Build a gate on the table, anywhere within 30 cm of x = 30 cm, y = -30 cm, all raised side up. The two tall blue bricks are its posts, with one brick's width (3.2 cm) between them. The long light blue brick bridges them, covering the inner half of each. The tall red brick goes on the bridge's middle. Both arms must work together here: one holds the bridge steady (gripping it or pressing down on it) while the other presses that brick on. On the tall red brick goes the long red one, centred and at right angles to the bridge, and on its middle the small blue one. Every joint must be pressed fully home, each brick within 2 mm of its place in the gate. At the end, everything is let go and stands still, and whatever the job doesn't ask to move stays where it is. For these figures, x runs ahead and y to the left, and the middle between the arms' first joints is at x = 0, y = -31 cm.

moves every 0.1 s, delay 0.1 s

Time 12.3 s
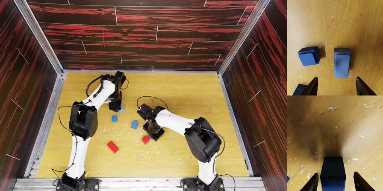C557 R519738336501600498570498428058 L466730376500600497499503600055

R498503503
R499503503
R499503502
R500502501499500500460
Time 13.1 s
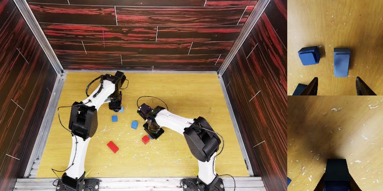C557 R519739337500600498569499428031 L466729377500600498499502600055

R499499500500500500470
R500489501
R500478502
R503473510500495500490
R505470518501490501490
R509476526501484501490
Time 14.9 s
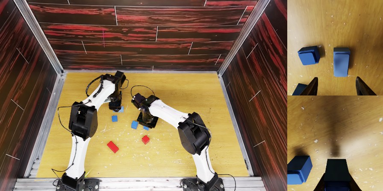C557 R511733348500600498593500464031 L466729377500600498499502600055

R493505500501497501490
R493508499501497501490
R493509498501497501490
R493510498501497501490
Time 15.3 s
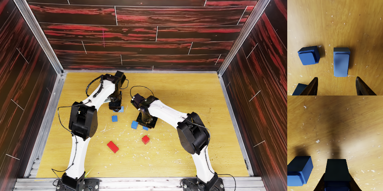C557 R510734348500600499594500465031 L466729377500600498499502600055

R494508497
R495506498
R496504498
R496503497
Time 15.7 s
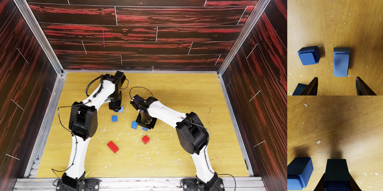C557 R509736348499600499594501466031 L466729377500600498499502600055

R497503497
R497503497
R498502497
R498501499
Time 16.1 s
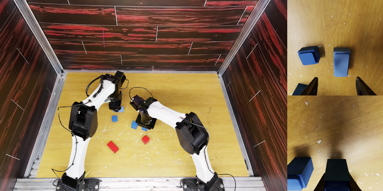C557 R508736348499600500594501467031 L466729377500600498499502600055

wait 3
R499502498
R498505497499499499490
R498505497
R499504498
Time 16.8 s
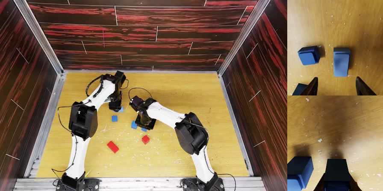C557 R508737347499600499595501468031 L466729377500600498499502600055

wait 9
R500502500
R501504500499500499490
R501506499
R501506499
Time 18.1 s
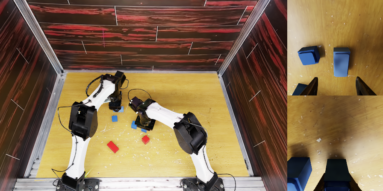C557 R508738347500600498595500469031 L466729377500600498499502600055

R501505499
R501503500
R501503500
R501504500
R501503500
R501503500
R501503500
R501503500
R501503500
R501503500
R501503500
R501503499
R500503499499501499522
R500503499499501499522
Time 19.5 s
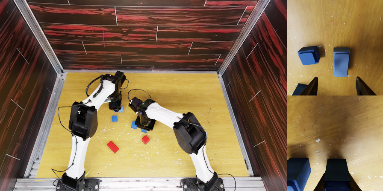C557 R508739347500600498595499469032 L466729377500600498499502600055

R501503499499501499519
R499495501
R498489502502501502500
R498489502502500502500
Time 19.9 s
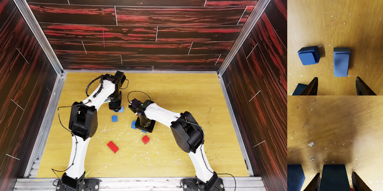C557 R509743346503600495595496469052 L466729377500600498499502600055

R498489502
R498490502
R498490502
R498491502
R499494501
hold
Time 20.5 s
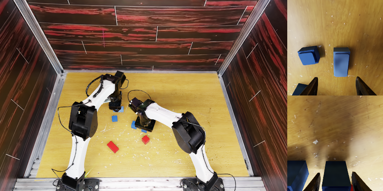C557 R508740346501600497595498469052 L466729377500600498499502600055

hold
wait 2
R499489500 L501504505
R499476500 L502508510
R500464500502499501500 L502513509
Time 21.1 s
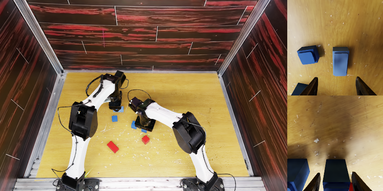C557 R508738347501600497595498469052 L467728378501600500499500600055

R504458499503497501500 L500523502496499501500
R510464497506493501500 L499538496494500502500
R514473498509489500500 L499546496494500502500
R520485499513484500500 L499549496495500501500
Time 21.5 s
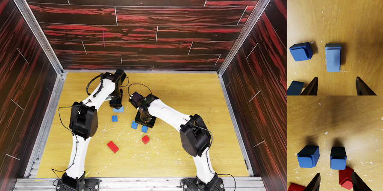C557 R508725347497600503596503471052 L468728380502600502499498600055

R523494500515481500500 L499548497495500501500
R523499504517479502500 L499539497496500501500
R521500510520479503500 L500530498497500501500
R518501514522478505500 L499525496496500501500
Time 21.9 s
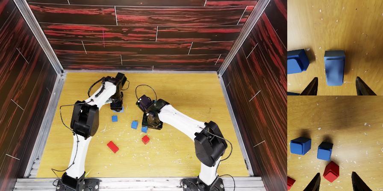C557 R517721344495599513599506488052 L468735380501600501499499600055

R516502515522478505500 L499522495496500501500
R515503515523477505500 L498522494495500501500
R514503515523477506500 L498522494495500501500
R514503515523476506500 L498520494495500501500
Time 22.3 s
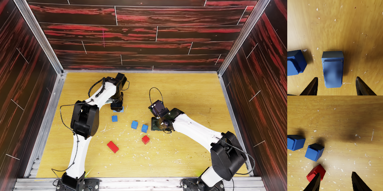C557 R526721344487595529599511509052 L468737380502600502499498600055

R512502515524476506500 L499515495496500501500
R509501514524475507500 L500506497498500500460
R508501512523474507500 L500500500500500500460
R507499512523474508500 L501498500501500499464
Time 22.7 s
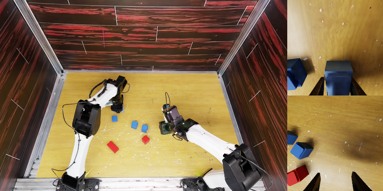C557 R535724345477588543595511529052 L467742379500600497499503600034

R507498511524473508500 L500498500500500499470
R506497509524473508500 L500498500500500500470
R506495508525472508500 L501498500500500500470
R504494508525472507500 L501487500
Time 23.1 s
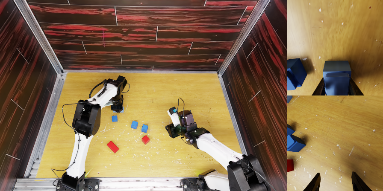C557 R543726347464578551588509547052 L467742379500600498499502600031

R504493506525472507500 L501477500
R504493504521475506505 L505463496
R505493503518478506505 L510452494501502499490
R500494501514482505500 L510456492
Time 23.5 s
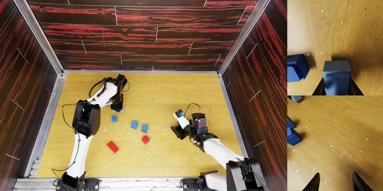C557 R550726349452567556578504562055 L467738379500600497499503600031

R494498498510486504500 L518458484501504499490
R490501496506489503500 L526458478502507499490
R490503496504491503500 L527461479503507499490
R492504496503494502500 L531467477503507499490
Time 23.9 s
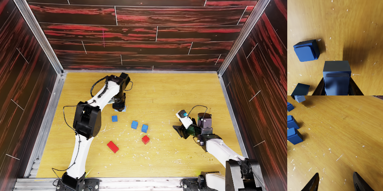C557 R551724350446561557573500569056 L473731375500600496505504600031

R493505497502495502500 L531474474502507499490
R493505496501495502500 L532480471501507500490
R494503498501496502500 L523483477501505500490
R496501499501497502500 L524483478502505499490
